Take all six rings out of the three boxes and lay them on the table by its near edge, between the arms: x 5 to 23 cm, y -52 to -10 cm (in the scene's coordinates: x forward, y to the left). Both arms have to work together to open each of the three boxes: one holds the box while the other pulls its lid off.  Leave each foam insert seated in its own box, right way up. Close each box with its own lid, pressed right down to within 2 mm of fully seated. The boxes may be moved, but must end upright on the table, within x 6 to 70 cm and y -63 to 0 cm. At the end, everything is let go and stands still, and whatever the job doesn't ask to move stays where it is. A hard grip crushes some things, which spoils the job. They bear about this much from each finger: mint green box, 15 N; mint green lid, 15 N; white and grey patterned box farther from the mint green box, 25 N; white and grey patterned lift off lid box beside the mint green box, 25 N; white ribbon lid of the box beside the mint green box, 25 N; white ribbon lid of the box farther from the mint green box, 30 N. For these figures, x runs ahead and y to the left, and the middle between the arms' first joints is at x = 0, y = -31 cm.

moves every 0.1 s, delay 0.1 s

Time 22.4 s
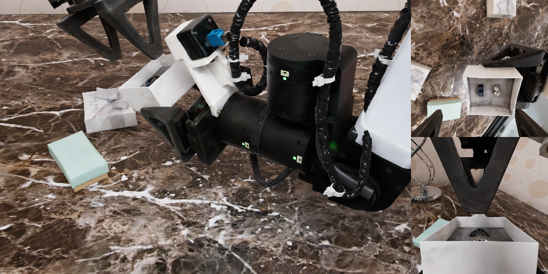C540 R487571357422511562559480578070 L480559359545588487564458436085

hold
L499502500
L499502501
L500502501
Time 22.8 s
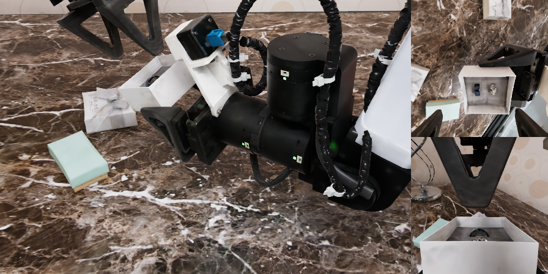C540 R487571357422511562559480578070 L480559359546588487564457436085

hold
hold
hold
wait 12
L501503500499500500460
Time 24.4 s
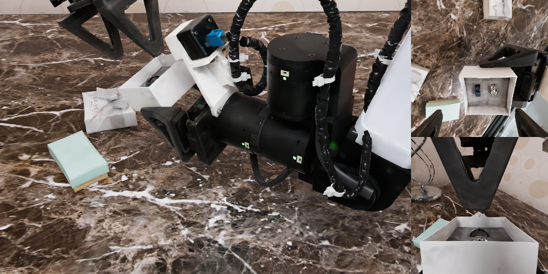C540 R487571357422511562559480578070 L480560359546588487564457436085

L502506500499500500460
L503508499498500500460
L504510499498500499473
L504511497498500499483
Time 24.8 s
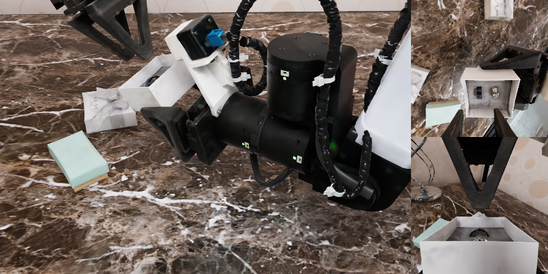C540 R487571357422511562559480578070 L480561360546588487564457436029

L505512496
L508514496
L512516495
L512515496
